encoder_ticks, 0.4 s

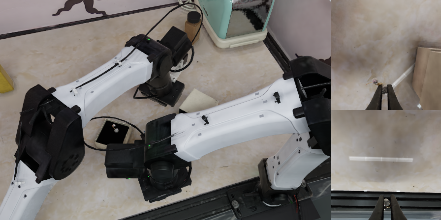R joints 75 91 55 -55 0 70, 74 -59 46, -1 -1 -100, 5 -100 1, 10. L joints -55 141 129 -63 -1 -7, 312 -135 49, 16 -18 -97, -74 -68 1, 10. Camera -107 -4 700, 50 -16 -85, -29 -96 0
2897,3079,2678,1419,2045,2841,10,1428,3657,3517,1330,2040,1963,10

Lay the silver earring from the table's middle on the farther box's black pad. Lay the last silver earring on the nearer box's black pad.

2899,3062,2691,1391,2047,2844,5,1430,3651,3534,1312,2035,1962,4
